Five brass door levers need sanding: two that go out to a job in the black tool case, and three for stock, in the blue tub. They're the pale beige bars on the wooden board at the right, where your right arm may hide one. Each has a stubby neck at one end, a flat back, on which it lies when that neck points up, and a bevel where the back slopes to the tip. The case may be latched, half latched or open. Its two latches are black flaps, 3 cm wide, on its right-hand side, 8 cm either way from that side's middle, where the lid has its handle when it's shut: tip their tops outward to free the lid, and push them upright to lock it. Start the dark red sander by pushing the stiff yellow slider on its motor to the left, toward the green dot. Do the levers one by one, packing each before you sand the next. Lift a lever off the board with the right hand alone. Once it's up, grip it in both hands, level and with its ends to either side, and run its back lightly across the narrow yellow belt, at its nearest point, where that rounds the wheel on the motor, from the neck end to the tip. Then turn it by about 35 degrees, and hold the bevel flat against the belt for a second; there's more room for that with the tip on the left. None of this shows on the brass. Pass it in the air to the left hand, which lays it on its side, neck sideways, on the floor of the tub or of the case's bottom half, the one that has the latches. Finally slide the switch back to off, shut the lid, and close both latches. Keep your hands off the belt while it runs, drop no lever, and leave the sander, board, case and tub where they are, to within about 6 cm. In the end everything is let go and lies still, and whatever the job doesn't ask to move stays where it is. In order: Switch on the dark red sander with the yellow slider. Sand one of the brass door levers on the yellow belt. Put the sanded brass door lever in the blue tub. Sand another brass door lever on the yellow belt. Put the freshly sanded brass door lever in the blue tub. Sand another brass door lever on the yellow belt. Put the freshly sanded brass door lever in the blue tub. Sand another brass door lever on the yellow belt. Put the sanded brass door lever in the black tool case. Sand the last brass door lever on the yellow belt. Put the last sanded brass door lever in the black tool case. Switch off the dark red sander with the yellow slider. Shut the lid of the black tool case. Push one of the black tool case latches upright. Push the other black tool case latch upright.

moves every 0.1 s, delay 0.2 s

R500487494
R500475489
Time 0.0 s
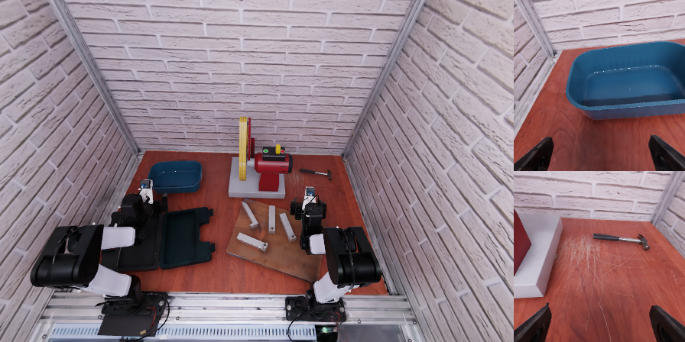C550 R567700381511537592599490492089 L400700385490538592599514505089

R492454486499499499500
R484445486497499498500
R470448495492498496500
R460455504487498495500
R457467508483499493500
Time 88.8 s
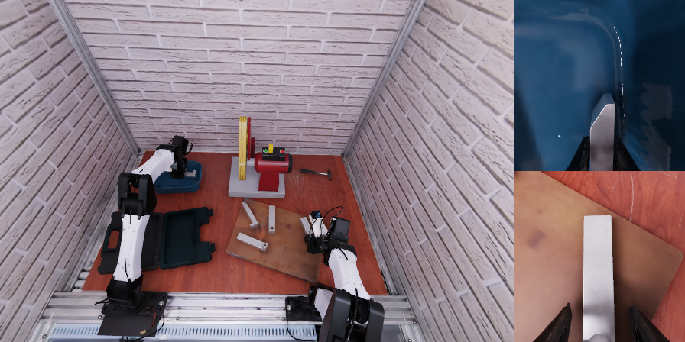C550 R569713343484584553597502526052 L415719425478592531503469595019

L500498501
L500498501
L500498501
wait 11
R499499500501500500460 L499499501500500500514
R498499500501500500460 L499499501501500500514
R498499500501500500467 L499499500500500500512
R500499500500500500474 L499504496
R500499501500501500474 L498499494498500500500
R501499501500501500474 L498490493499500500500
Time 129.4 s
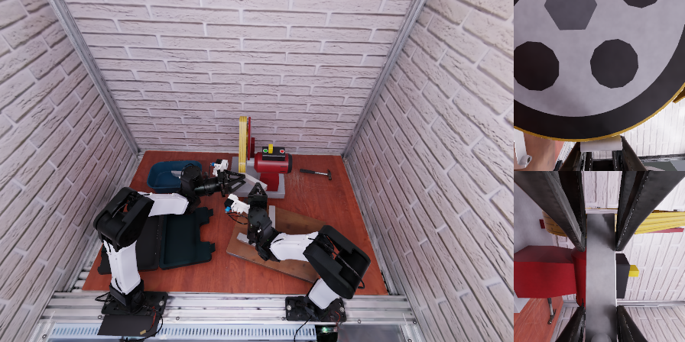C550 R511665374507502600497400503027 L500669382597497526499400494027

hold
hold
hold
hold
hold
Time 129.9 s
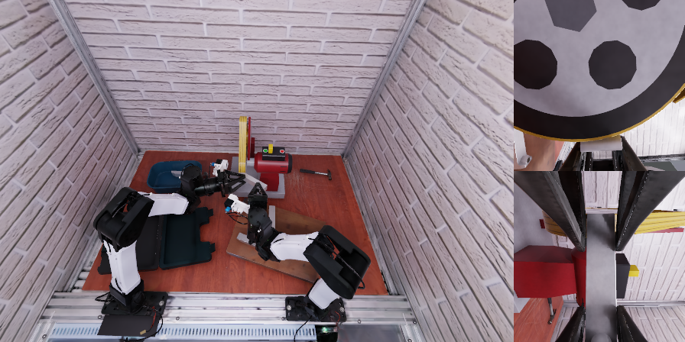C550 R511665374507502600497400503027 L500669382597497526499400494027

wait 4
R499500491500502502490 L500499493501502502490
R498501483500504503490 L499498485501504503490
R499500479500504503490 L499498481501503503540
R499501479500503502490 L498500479500502502540
R501504477499503501490 L499503477494500500540
R505509476497505500490 L502502473487499497517
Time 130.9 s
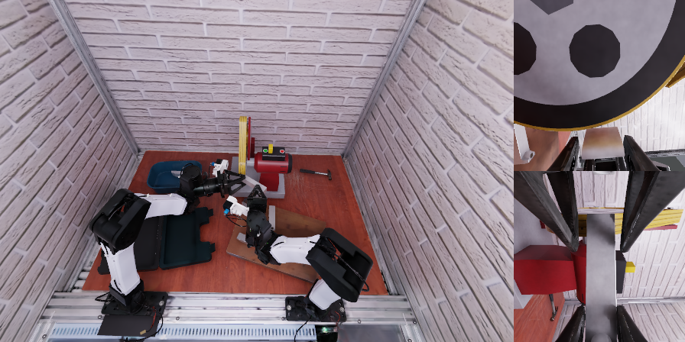C550 R510664370507502600500400502027 L500668379597499524502401489053

R504512479492505502490 L501498476487500496509
R502512484488504505490 L500495480489502495500
R500514492482504508490 L496494488491504495500
R496514498478504509490 L494496491491506496500
R494515501476504510490 L492497492491507496500
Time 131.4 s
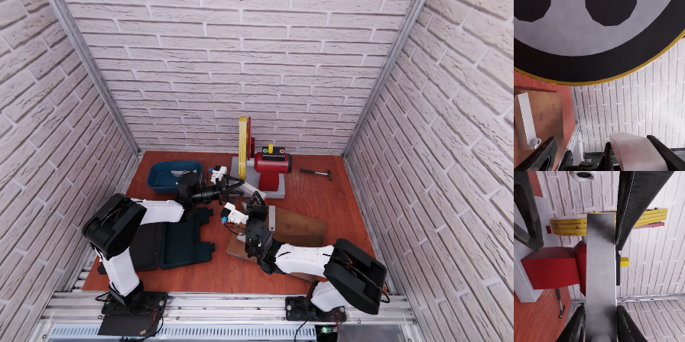C550 R510662362505506600507400506027 L499671373597501524504401490082

R494517500475504511490 L491500491490509497500
R497518499474504511490 L494502489489505497500
R498519499474503511490 L495504489489500497500
R499520499473503510490 L497505488489495496500
R499518499474503511490 L497504488490492496500
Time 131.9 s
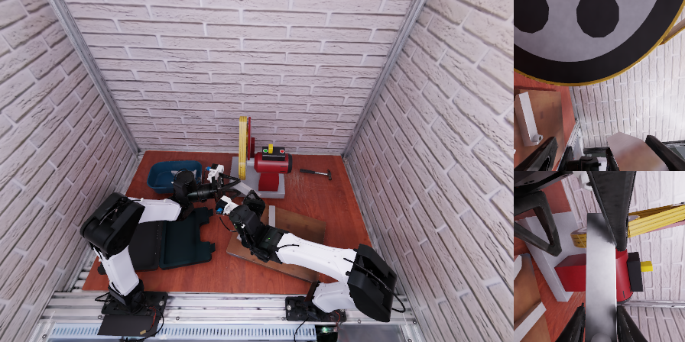C550 R505662362500532595525408531027 L495670373598499522502401488082

R499515501475504511490 L497500491490488495500
R499514503476505511490 L498498492491485494500
R498514504476505511490 L497498493491483494500
R496514503476504511490 L496498495491482493500
R495515503475503511490 L495498497491481493500
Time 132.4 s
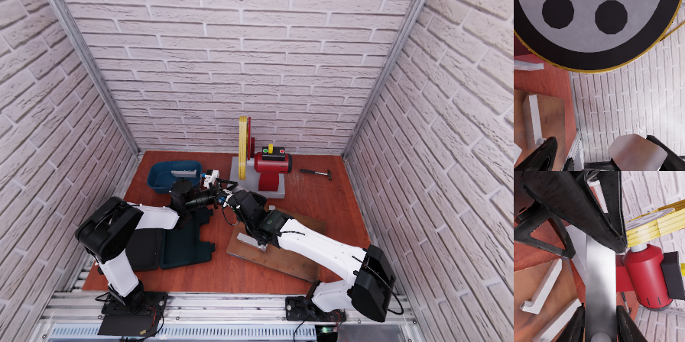C550 R503665362490556582539426555027 L493673372594499533503401489082

R494515502475502511490 L494497498492480492500
R493515502475501511490 L493497498492479492500
R493516501475500511490 L492497499493479491500
R492518499474500511490 L490496500493478490500
R491518498474499511490 L489495501494478490500
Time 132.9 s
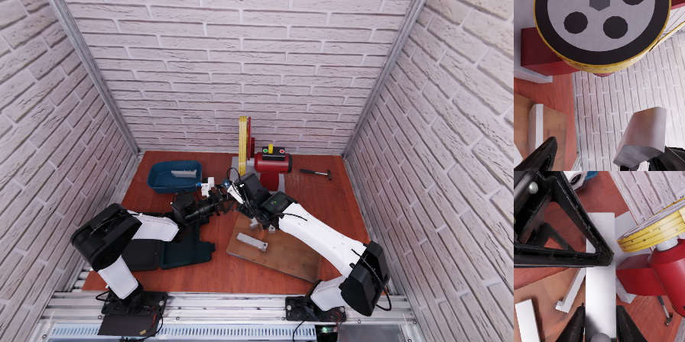C550 R501666363476574563553456572027 L492675370583500555506401491082

R491518498474499510490 L489495501494479489500
R491518498475498509490 L489493501495480489500
R492518497479498507490 L489493501495483489500
R494519495482498504490 L490493500495486489500
R496518494486498501490 L493494501495486489472
